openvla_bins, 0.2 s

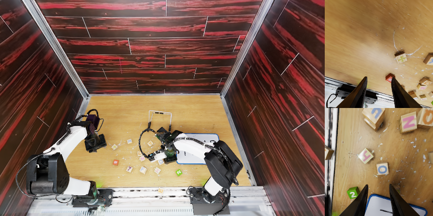R 19 300 845, -20 68 71, -30 -73 61, 44. L -366 239 853, -1 63 78, 89 -35 30, 47. Camera 908, 0 -61 -79

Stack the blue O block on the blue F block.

121 129 127 130 120 121 119 123 127 129 128 126 125 131
